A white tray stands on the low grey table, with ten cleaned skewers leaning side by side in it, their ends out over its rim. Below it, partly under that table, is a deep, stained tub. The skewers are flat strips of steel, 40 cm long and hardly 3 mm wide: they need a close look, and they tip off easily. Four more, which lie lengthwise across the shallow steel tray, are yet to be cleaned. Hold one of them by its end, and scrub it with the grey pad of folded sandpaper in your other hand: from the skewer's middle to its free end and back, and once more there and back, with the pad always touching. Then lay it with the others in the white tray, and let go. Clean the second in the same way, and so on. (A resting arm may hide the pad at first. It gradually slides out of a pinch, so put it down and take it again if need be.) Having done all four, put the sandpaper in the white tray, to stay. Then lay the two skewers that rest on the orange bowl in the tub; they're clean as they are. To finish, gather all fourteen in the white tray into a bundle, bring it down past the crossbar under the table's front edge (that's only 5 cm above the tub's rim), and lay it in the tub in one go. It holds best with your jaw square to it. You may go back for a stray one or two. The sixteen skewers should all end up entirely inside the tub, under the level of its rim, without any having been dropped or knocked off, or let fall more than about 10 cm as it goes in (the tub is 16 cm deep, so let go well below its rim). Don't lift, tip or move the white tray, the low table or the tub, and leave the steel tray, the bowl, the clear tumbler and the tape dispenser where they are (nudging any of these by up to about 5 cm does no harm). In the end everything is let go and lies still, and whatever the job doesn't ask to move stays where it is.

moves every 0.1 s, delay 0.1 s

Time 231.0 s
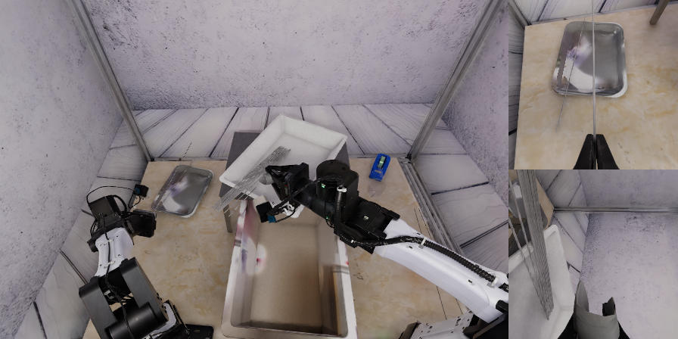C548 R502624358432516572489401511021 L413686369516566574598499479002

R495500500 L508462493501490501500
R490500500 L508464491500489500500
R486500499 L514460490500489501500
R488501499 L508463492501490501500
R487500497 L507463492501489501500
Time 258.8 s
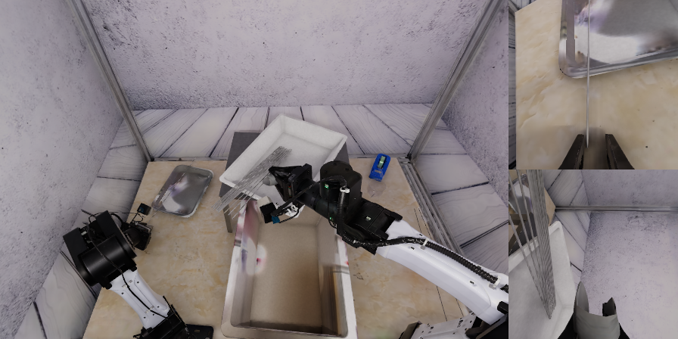C548 R504626359432516571488401511021 L395718378514564576591523464019

L496497507502498503500
L496498506501498502500
L497498505
L497498505
L498498504
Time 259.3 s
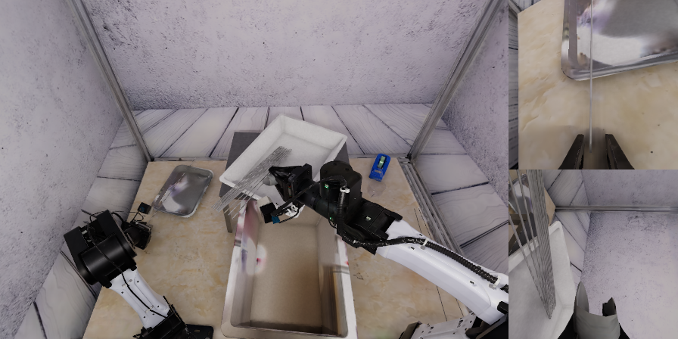C548 R504626359432516571488401511021 L395717379512564576590524465019

L498499503
L498499502
hold
hold
hold
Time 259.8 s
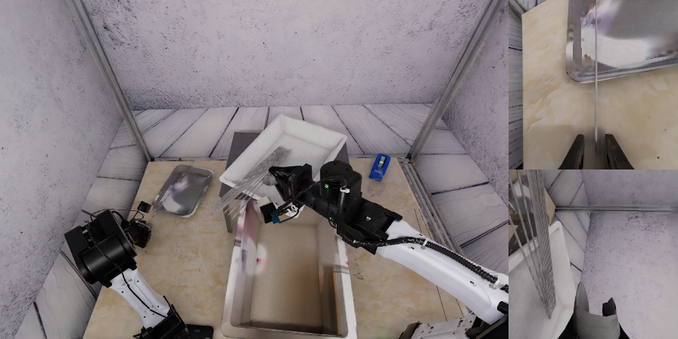C548 R504626359432516571488401511021 L394717380511563577591525466019

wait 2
L501500500500500500495
L501500500500500500495
L501501499500500500494
L500501499500500500494
L500500499500500500495
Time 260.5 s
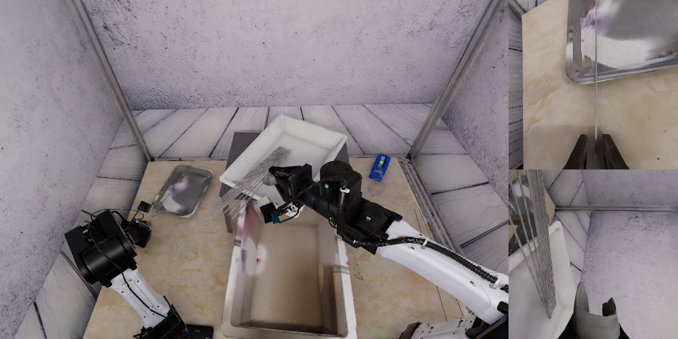C548 R504626359432516571488401511021 L394717380511563577591526466012

L500501499500500500495
L500501499500500500495
hold
hold
hold
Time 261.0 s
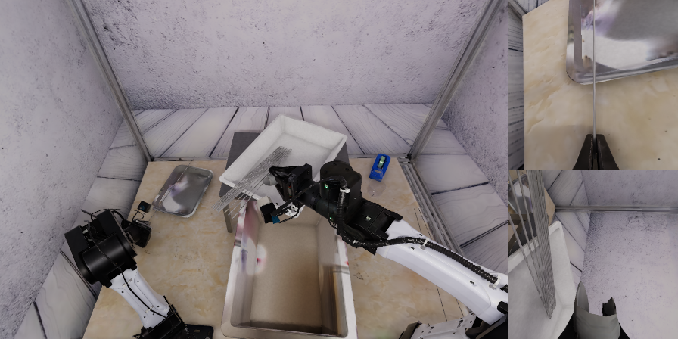C548 R504626359432516571488401511021 L394717380511563577591526466002

hold
L500486497
L500471495
L501471495
L503459496501500500500
L506457494500498499500
L508458491499498498500
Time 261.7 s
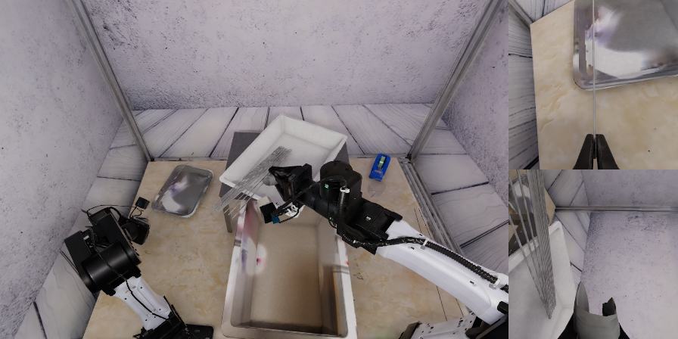C548 R504626359432516571488401511021 L395709379510563577591526466002

L514456490500495498500
L519459488499492496500
L525461486498490495500
L520476487497491495500
L520482484496490494500
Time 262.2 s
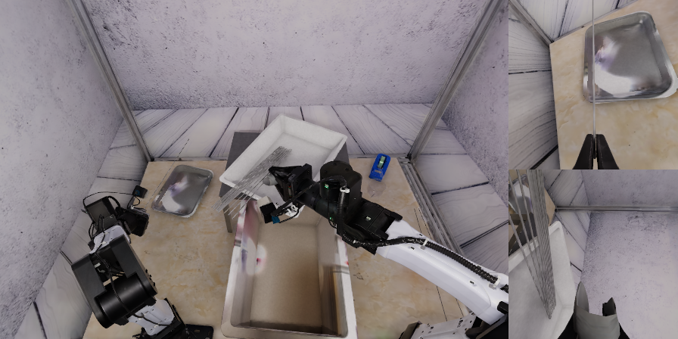C548 R504626359432516571488401511021 L400691377506560580592528473002

L521484482495488493500
L527476481495487493500
L519478485497490495500
R493500500 L517478484497489495500
R487500499 L517477484496487495500
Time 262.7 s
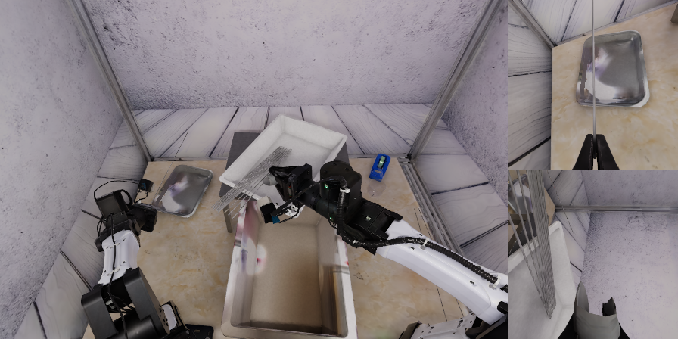C548 R504626359432516571488401511021 L409682373501561579596523482002

R482499499 L521467484498486495500
R485493498 L515468488500489497500
R485486497502500502500 L511467487500487497500
R485483497503501503500 L514470485498486496500
R481485497503501503500 L520465484498486496500
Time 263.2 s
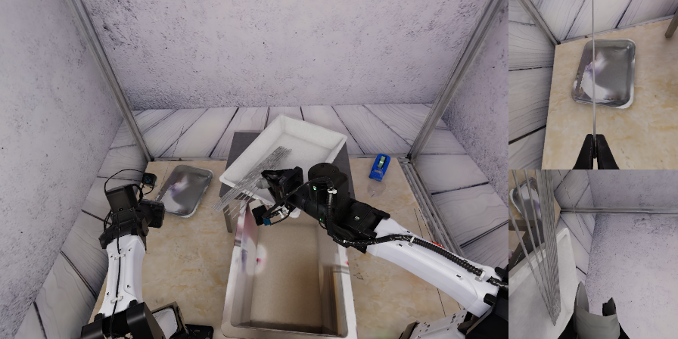C548 R499629359432519571486402514021 L417673370495563578598518492002

R485489497502501502500 L513469486500488498500
R491489499 L510469484500486498500
R497487500502501503500 L511471482498485497500
R499485499503500503500 L517464481499484497500
R499486498502500503500 L510469483501487498500
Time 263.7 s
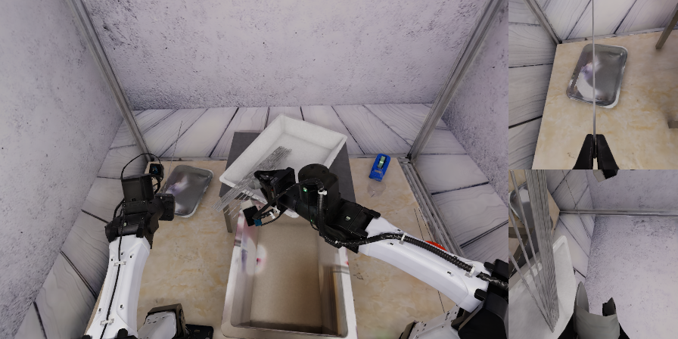C548 R495630359432519571486402514021 L427662367490564576599514501002

R498486498502500502500 L507470481500485498500
R499487498502500502500 L508471479499485498500
R499491498 L515464479499486498500
R499499498 L507473483500488498500
L505478481498490498500
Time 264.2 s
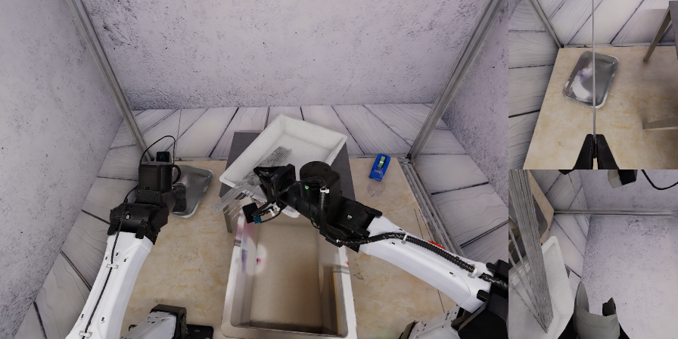C548 R495626359432516572489401512021 L437648364487563577599510509002

L508480478497493499500
L517471477498496499500
L511477481499496499500
L509480480499501499500
L513483478497507499500
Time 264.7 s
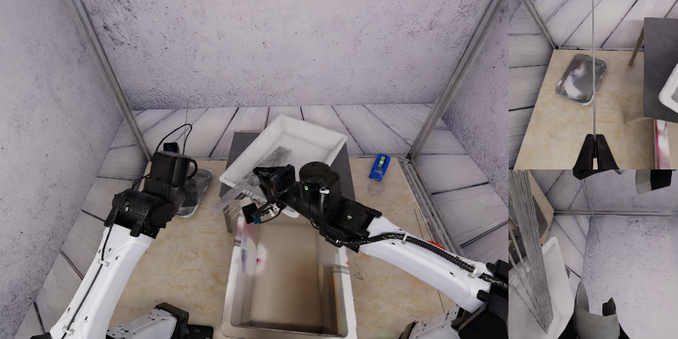C548 R495626359432516572489401512021 L446639359489564576599506509002

L513483480498508500500
L517483481499514499500
L518489481498518499500
L522490480498523498500
L526486478499526498500
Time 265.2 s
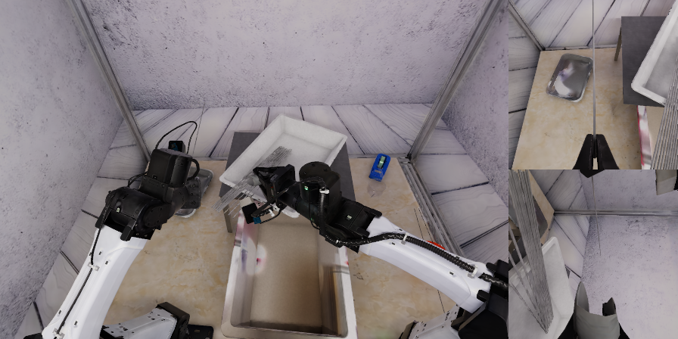C548 R495626359432516572489401512021 L453634355501566575600503495002

L528485476500528498500
L530485475501529498500
L531488473501528499500
L529490473501525499500
L525491475501522499500
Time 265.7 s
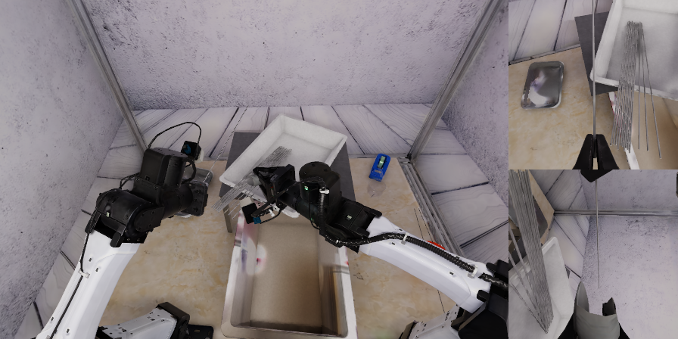C548 R495626359432516572489401512021 L464631349526567570594500465002

L514492481501515500500
L510492483502511500500
L509492484502510500500
L509493484502509500500
L506492485502508500500
